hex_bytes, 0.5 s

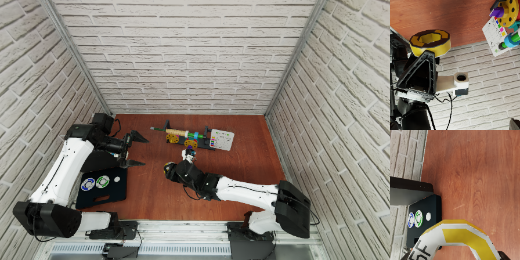R -103 694 328, -64 53 56, 68 72 9, 66. L -209 582 352, 82 57 8, 4 -19 98, 92. Camera 881, 0 78 63, 100 0 0

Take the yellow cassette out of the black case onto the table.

70D9A28AB4347556495D38048007FE800800800000
